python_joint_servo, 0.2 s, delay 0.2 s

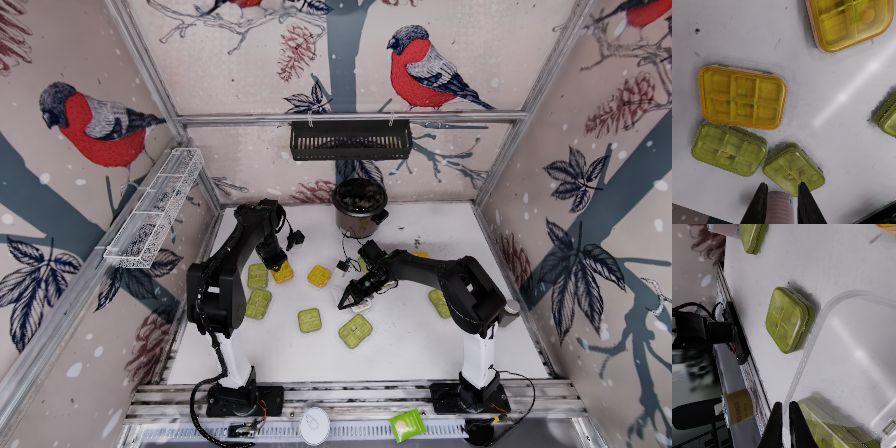R joints 36 114 72 -35 -56 7, 238 37 75, -38 75 -54, 38 -40 -83, 4. L joints -8 109 95 -77 1 46, 354 251 123, -2 0 -100, -81 -59 1, 18. Camera -118 50 887, 65 0 -76, -1 -100 -1
right.servo_j([0.620, 1.996, 1.264, -0.611, -0.972, 0.126])
right.gripper.move(0.004)
left.servo_j([-0.140, 1.906, 1.663, -1.348, 0.020, 0.810])
left.gripper.move(0.018)

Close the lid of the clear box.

right.servo_j([0.614, 1.995, 1.241, -0.561, -1.022, 0.104])
right.gripper.move(0.002)
